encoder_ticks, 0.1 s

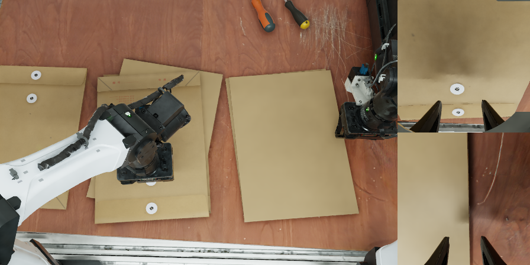R joints -3 102 64 -53 -9 -7, 302 -297 43, -2 16 -99, 6 -98 -17, 40. L joints -42 95 60 -54 1 -48, 203 115 59, 0 -2 -100, 10 -100 2, 53. Camera -1 -1 878, 34 3 -94, 2 -100 -2
2017,3211,2775,1444,1942,1965,40,1569,3128,2727,1430,2059,1505,53

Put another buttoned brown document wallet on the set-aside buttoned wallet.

2017,3211,2775,1444,1942,1965,40,1574,3154,2668,1504,2048,1524,54
